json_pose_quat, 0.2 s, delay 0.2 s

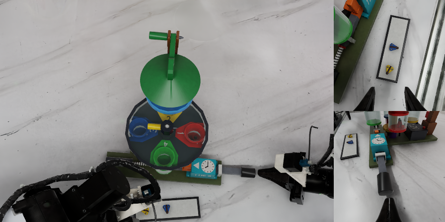R 199 -220 26, 25 88 -41, 96 -27 1, 0. L 111 83 68, 14 -47 -87, -96 -28 0, 40. Camera -10 16 853, 41 -1 -91, -1 -100 1
{"right": {"position": [0.199, -0.220, 0.026], "rotation": [0.326, -0.667, -0.508, -0.436], "gripper": 0.000}, "left": {"position": [0.111, 0.083, 0.068], "rotation": [0.150, 0.773, -0.582, 0.202], "gripper": 0.040}}

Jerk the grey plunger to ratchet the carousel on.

{"right": {"position": [0.198, -0.205, 0.027], "rotation": [0.332, -0.667, -0.504, -0.436]}, "left": {"position": [0.145, 0.126, 0.077], "rotation": [0.243, 0.717, -0.594, 0.273], "gripper": 0.062}}
